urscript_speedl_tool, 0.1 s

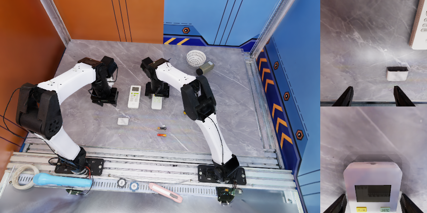R -2 828 541, 1 100 7, 100 -1 -7, 74. L -229 749 446, 0 100 -3, 100 0 -6, 57. Camera 842, 1 86 50, 100 -1 0

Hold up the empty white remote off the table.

speedl(in_tool([0.000, 0.000, 0.000, 0.00, 0.00, 0.00]), a=5) # right
rq_move(49) # right
speedl(in_tool([0.000, 0.000, 0.000, 0.00, 0.00, 0.00]), a=5) # left
rq_move(99) # left
